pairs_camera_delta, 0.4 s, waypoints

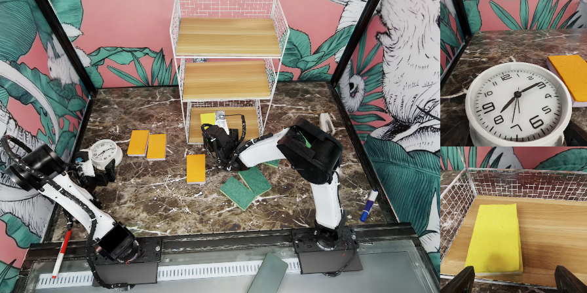R -4 -54 951, -12 -48 87, 99 -9 8, 79. L -442 57 935, 6 -67 74, 100 5 -4, 90. Camera 838, 0 -57 -82

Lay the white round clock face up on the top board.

R: position x=+157 y=+58 z=-42 rotation rx=-12.4 ry=+4.5 rz=+11.4 grip=+1 | L: position x=+0 y=+1 z=-2 rotation rx=+0.1 ry=+1.9 rz=+3.1 grip=+1
